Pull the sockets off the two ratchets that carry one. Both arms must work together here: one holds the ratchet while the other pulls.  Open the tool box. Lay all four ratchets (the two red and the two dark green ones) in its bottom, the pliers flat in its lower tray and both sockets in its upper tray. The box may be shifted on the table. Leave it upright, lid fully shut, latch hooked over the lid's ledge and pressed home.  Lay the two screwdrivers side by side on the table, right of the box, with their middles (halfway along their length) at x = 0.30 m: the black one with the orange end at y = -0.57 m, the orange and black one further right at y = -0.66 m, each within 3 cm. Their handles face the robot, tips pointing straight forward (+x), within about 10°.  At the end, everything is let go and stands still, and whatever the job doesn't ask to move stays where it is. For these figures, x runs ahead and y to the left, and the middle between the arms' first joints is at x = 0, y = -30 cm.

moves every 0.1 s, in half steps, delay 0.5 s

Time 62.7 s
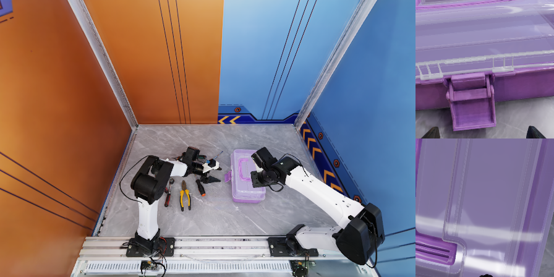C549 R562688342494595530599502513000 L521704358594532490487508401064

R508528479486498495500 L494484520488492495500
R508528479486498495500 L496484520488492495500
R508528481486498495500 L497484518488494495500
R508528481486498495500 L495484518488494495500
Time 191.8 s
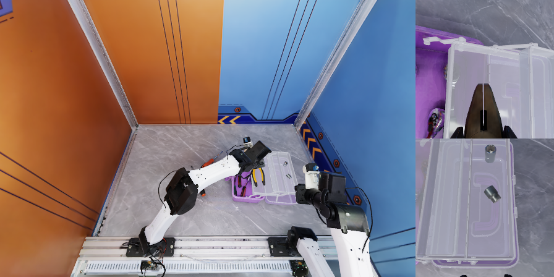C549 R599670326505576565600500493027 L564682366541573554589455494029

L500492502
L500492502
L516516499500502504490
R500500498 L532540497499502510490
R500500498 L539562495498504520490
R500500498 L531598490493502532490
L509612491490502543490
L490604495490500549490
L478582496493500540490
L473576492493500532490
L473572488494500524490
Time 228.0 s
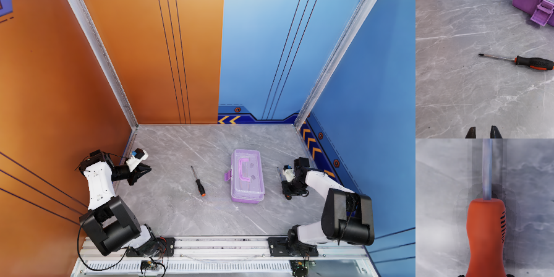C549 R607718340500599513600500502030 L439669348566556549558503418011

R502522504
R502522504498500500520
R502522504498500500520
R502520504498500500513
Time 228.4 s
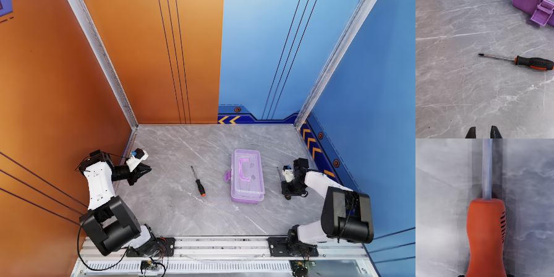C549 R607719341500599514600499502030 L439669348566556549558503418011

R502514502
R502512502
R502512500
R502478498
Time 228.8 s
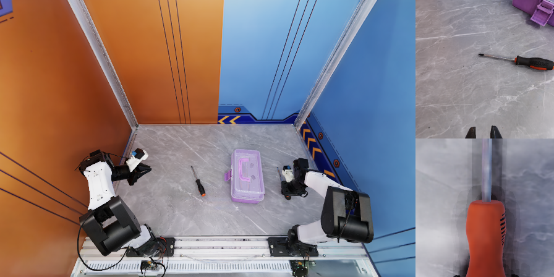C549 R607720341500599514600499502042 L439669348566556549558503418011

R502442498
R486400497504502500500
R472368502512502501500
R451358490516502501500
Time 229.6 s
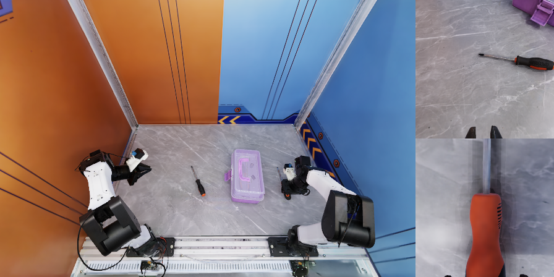C549 R607715341500599514600499502048 L439669348566556549558503418011

R390448497502502500500
R377474508498500500500
R370486520498500498500
R365492527500500498500
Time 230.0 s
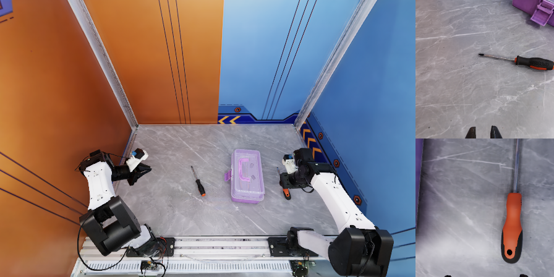C549 R595690340498596529600500507048 L439669348566556549558503418011

R363490533504500498500
R359486537508498501500
R354486540510498503500
R350486540512496503500
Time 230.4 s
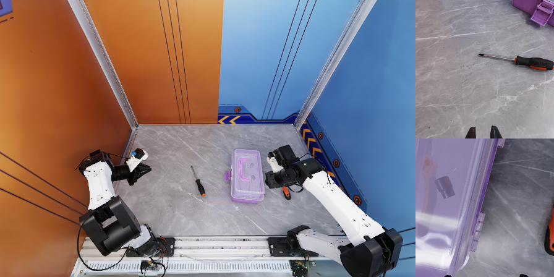C549 R574682338494596529598501518048 L439669348566556549558503418011

R346488540510494503500
R346494538510492503500
R349502536510490503500
R361528531500496498500
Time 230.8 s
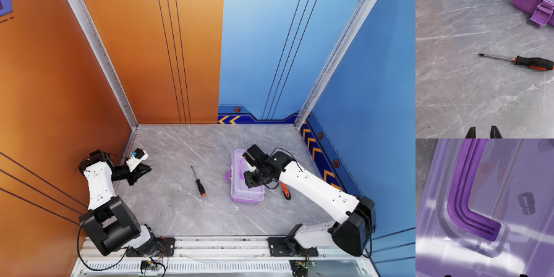C549 R550682339493597524596500527048 L439669348566556549558503418011

R367548527493500493500
R384572523487504491500
R397586512481506488500
R422578502481506490500
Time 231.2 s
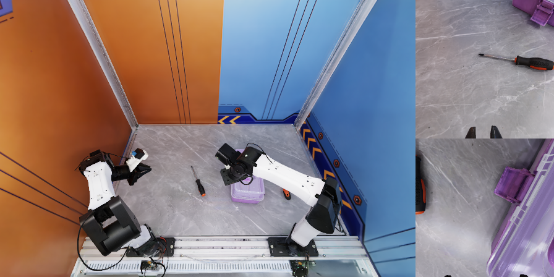C549 R525682342489596525593501536048 L439669348566556549558503418011

R436562501485506493500
R466536497490504495500
R484516499494504498500
R494508498
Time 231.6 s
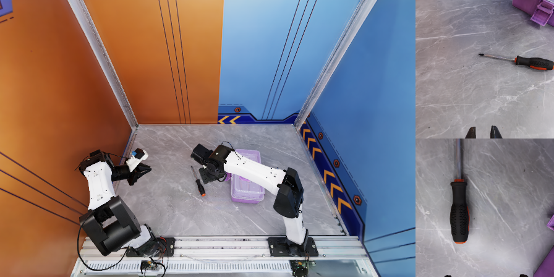C549 R504690346491597521592500540048 L439669348566556549558503418011

R494506502
R492508503
R492508503
R490508503
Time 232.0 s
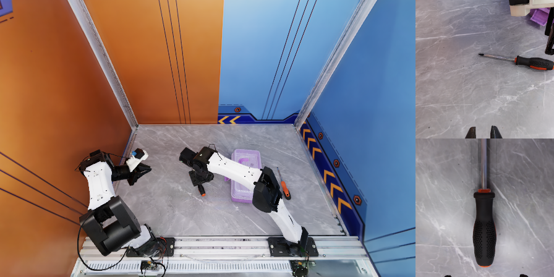C549 R495699347494599513592501539048 L439669348566556549558503418011

R492508505
R492508505
R492508505
R492508505
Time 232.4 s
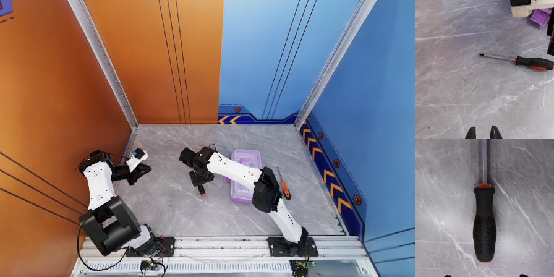C549 R495698346494599511592501539048 L439669348566556549558503418011

R492508505
R492508505
R494510505
R496512502
R498508502
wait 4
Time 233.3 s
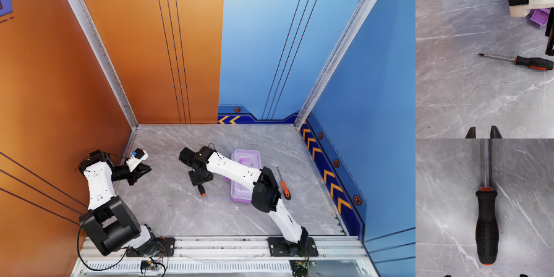C549 R494699346494599512593501538048 L439669348566556549558503418011

hold
hold
hold
hold
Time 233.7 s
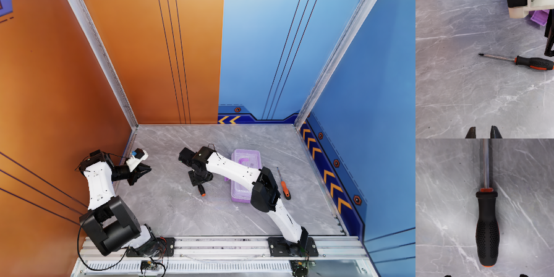C549 R494699347494599512593501537048 L439669348566556549558503418011

hold
hold
hold
R502530500500498500500
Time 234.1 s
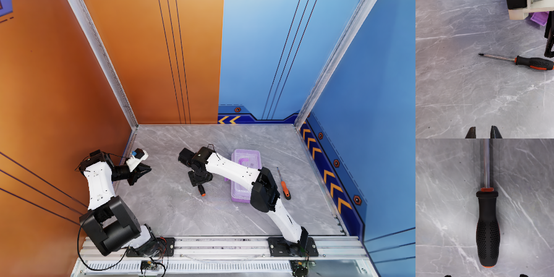C549 R494699346495599512593501538048 L439669348566556549558503418011

R502558498500494500500
R502580498500494498500
R498576500502492502500
R490558505505492506500
R490556505505494506500
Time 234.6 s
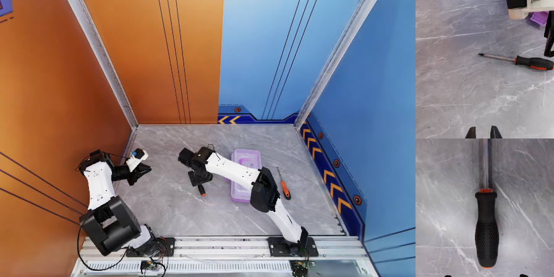C549 R494699347495599512593500538048 L439669348566556549558503418011

R490544505504494504500
R492538505504494504500
R496532502
R502532498
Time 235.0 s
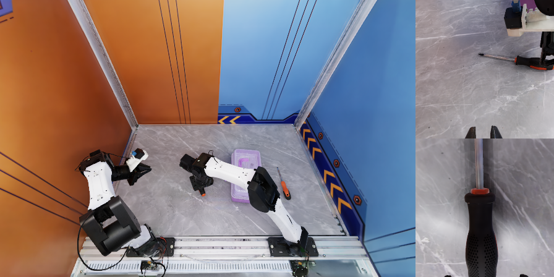C549 R496711346498599511592498538048 L439669348566557549558503418011

R504528496
R504528496
R504530496
R506530496
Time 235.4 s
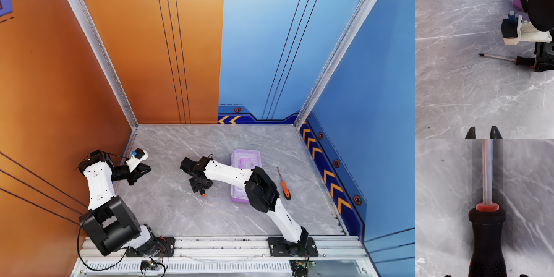C549 R494716347495599513592500539048 L439670348566557549558503418011

R506530495
R506530495
R506526495498496498494
R506522495498496498494
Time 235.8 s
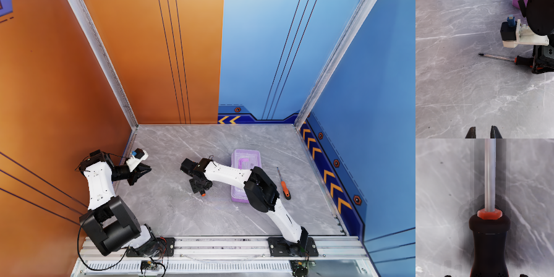C549 R494718347494599513592501539048 L439670348566557549558503418011

R508520495498496498488
R509518493498496498488
R509518493498496496488
R509516493498496498488
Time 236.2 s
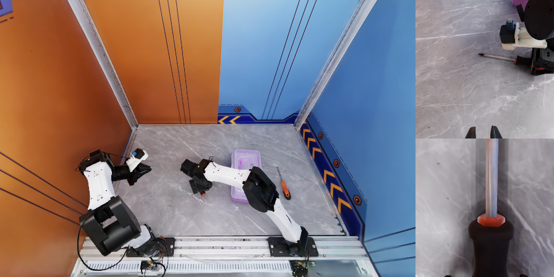C549 R493720347494599513592501539047 L439670348566557549558503418011

R508514495498496498488
R509516493498496498488
R509516493498496498494
R509514493498496498494
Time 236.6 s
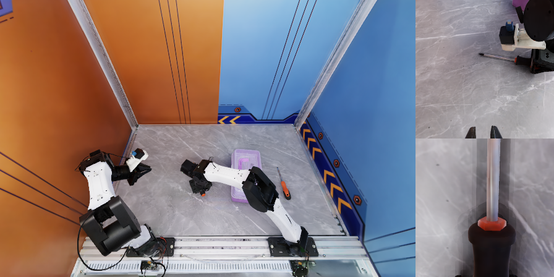C549 R493721347494599513592501539032 L439670348566557549558503418011

R509514493498496498494
R509514493498496498504
R509474493
R511434493
